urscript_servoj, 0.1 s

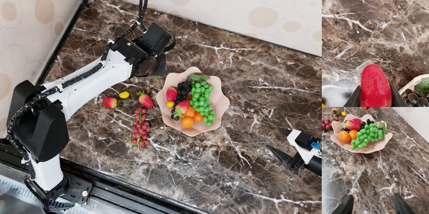R joints -20 94 62 -47 -57 -87, 340 -280 151, 39 75 -53, 92 -37 14, 57. L joints -20 120 96 -42 -5 -38, 469 141 95, 41 -6 -91, 28 -94 19, 37. Camera 156 14 748, 27 9 -96, 33 -94 0
servoj([-0.3498, 1.6375, 1.0835, -0.8213, -0.9980, -1.5118]) # right
rq_move(99) # right
servoj([-0.3479, 2.0945, 1.6683, -0.7326, -0.0928, -0.6699]) # left
rq_move(155) # left

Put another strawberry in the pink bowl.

servoj([-0.4095, 2.0011, 1.6048, -0.7197, -0.0257, -0.6726]) # left
rq_move(164) # left
